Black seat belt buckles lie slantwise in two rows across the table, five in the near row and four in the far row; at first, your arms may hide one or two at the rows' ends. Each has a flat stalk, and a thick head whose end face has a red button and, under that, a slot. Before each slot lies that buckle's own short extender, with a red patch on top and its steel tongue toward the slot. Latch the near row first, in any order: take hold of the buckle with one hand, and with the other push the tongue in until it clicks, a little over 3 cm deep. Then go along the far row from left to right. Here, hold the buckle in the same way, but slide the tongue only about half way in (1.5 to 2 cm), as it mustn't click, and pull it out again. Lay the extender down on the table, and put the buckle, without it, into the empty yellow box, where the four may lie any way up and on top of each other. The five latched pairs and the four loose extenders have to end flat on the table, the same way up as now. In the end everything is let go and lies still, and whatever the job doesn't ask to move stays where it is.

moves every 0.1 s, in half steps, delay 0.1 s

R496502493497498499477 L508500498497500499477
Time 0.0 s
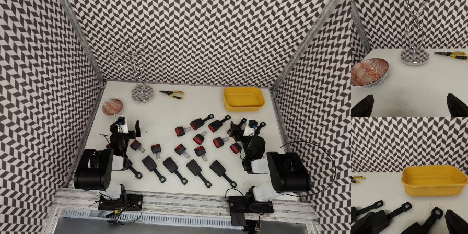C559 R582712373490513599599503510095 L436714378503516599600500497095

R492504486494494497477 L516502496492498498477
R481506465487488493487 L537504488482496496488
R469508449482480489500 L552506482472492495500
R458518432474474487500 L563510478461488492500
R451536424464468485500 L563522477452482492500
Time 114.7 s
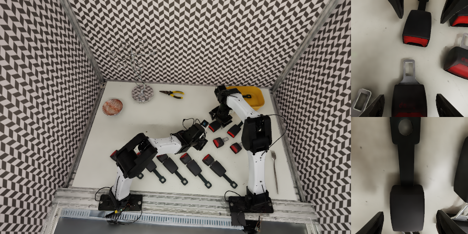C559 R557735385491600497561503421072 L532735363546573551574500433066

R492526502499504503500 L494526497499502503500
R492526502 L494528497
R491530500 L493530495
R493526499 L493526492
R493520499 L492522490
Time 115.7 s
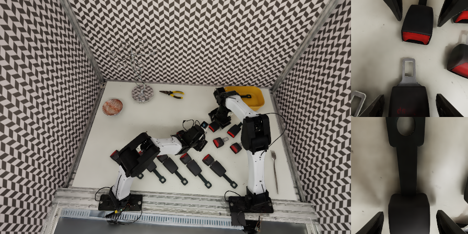C559 R557739386490599497560504420072 L532738363546573551574500433066

R497502499 L495510496
hold
hold
hold
hold
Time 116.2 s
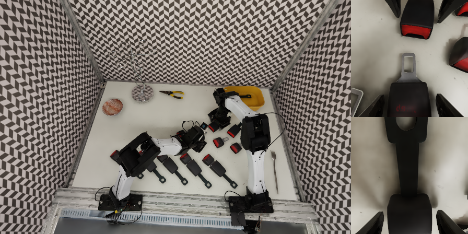C559 R556739385489599497560504420072 L531740363546574550574500432066

R500498500500502500462 L500500500499500498468
R500498500500502500462 L500500500499500498468
R500498500500500500480 L500500500500500500484
R500500500500500500486 L498498501500500500485
R500498500500500500486 L498500501500500500485
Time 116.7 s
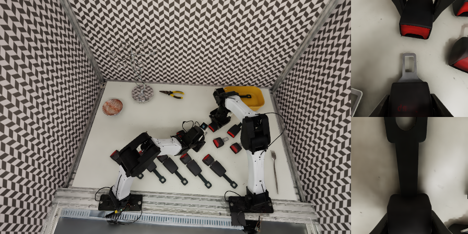C559 R556739385489599497559504420049 L531740363546573550573500432050

R500498500500500500486 L498498501500500500485
L499492503498504501490
L501484506498506501490
L504482511496516505490
L508482518495526507490
L512482521495528507490
L515488519495528507490
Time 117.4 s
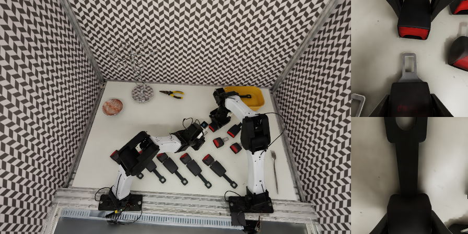C559 R556739385489599497559504420049 L531738366548575544567500426050

L519496510495522507490
L521498504496516505490
L518496504498510501490
L517494506
L520490512
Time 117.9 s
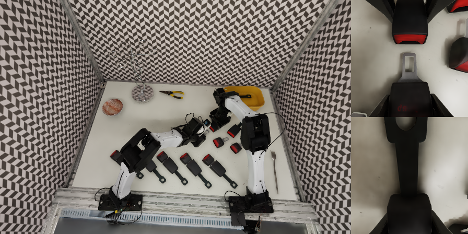C559 R556739385489599497559504420049 L533740367550578538560500420050

L518488513
L513490511
L508488507
L508490507
L508488507
L508488507
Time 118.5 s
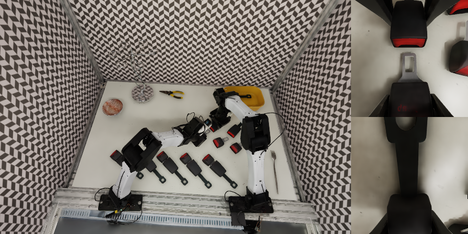C559 R556739385489599497559504420049 L534740368550578538560500420050

L507490505
L505492504
L502496503
hold
hold
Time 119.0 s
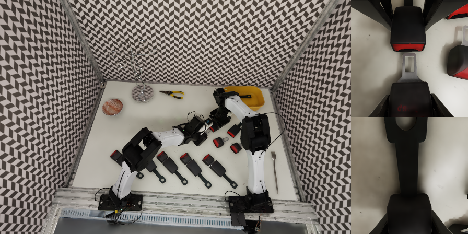C559 R556739385489599497559504420049 L535738368551578538560500420050

hold
hold
hold
hold
hold
R500500504
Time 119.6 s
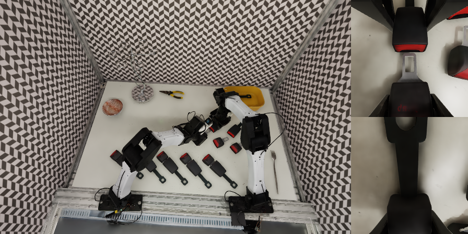C559 R556739385490599496559503419049 L535738368551578538560500420050

R500500504 L502502499
L503502501
R499500503 L505504504
R499502503502500503490 L507502505
L511500508502502499490
L511500508
L511500508502504499490
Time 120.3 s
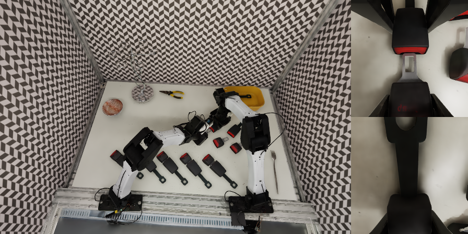C559 R556739385490599496559503419049 L537739370551577538559500420050

L511500508
L509500504
L507500505499504498490
L503502501
hold
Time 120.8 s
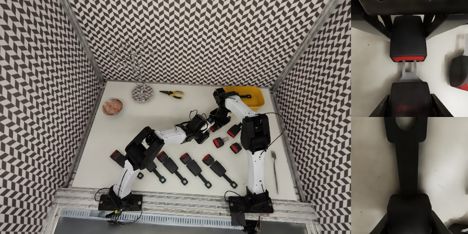C559 R556739385489599497559504420049 L539739371552577537558500418050

hold
hold
hold
hold
L502500499
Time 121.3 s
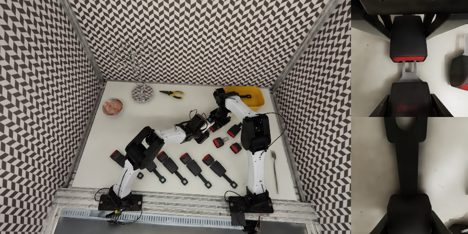C559 R556739385489599497559504420049 L539739371553577537557500418050

R500502500 L503500501502500499490
L507498505506500494490
L508494507509500491490
L508494507509500491490
L506498506507498492490
L505496504506500494490
L505496504504498495490
L504496503504500495490
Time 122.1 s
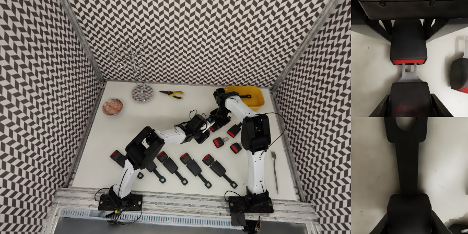C559 R556739385489599497559505420049 L539739372554575538557500418050

L504496503504500495490
L504496503504498495490
L504496503
L504496503
L503494501
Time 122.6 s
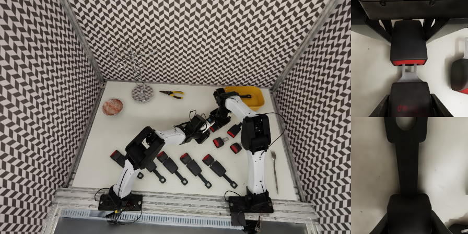C559 R556739385488599497559505420049 L539739372555574539557500418050

L503494501
L501496502
L501494502
L501494502
L503496501
L501496502
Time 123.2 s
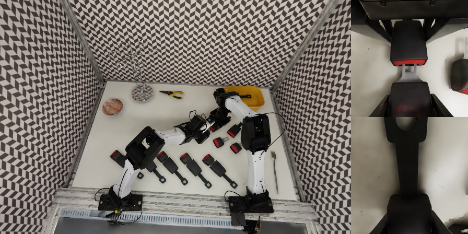C559 R556739385488599497559504420049 L540739372556573539558500418050

L497490499
L491488496
L478484485501500502490
L465482474
L458482466498502505490
L459482468
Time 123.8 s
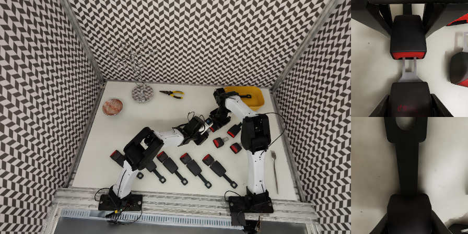C559 R556739385488599497559504420049 L536739369555574539558500418050

L469488478
L475494484
R500488500 L484496493499502503515
R500476500 L488494495499502503515
R500446500 L492480498499502503512
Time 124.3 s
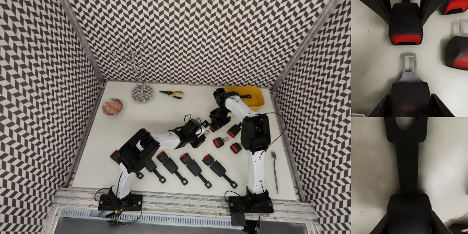C559 R556739385489599496559504420049 L533739366555573539558500418063

R502416499 L489474497
R503408498 L488472495
R507382492 L488446495498502505500
R509360483 L487422493497502506500
R518356495506506499490 L493416492497502506500
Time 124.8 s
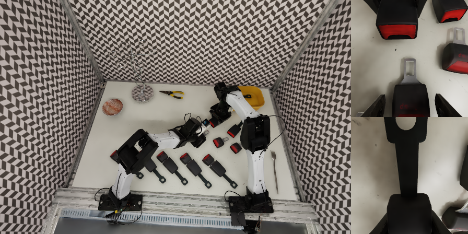C559 R555725389487599499559507420049 L534733367556572540558500418064

R527374503512510500490 L496422489495504507500
R545422516509520500490 L511462475492508511500
R558448534510526501490 L526498465489512513500
R553466541511526503490 L527518462489512513500
R550478548514528504490 L545532457489516513500
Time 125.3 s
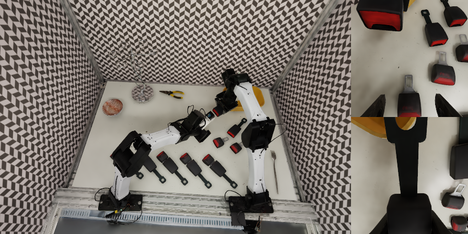C559 R561711397485598510551516416049 L540718367561568541555501417064

R545478553519528505490 L554546456488518516500
R539472558526528506490 L557548459488518516500
R544468571532530508490 L555548458490518515500
R549468583536532507490 L548546462490516515500
R544470579533530507490 L536546466490514515500
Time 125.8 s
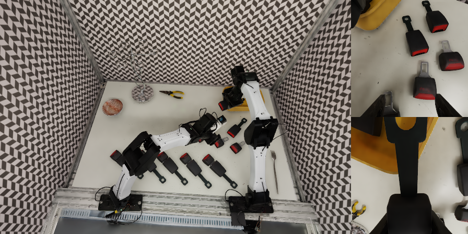C559 R570712406484597521536525410049 L553721362564569535548501412064

R545470585538530506490 L523554471490512515500
R544466588541530507490 L510560474490510515500
R539460582538526506490 L503560477492510514500
R537464575535524506490 L499550482492508511500
R534466570532522505490 L497538483494508510500
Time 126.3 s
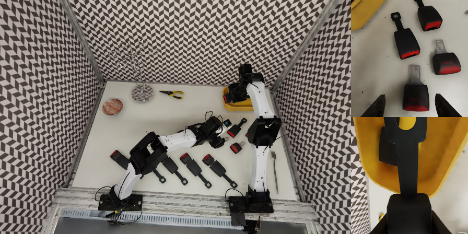C559 R578714418486592536521539410049 L557727360563571532545500411064

R529464564532520505490 L497530486495506507500
R526460559530518504490 L496532484494506510500
R522460552527516503490 L495534482494506510500
R519462542524512502490 L493538483492506511500
R517460539523510501490 L493536483492506511500
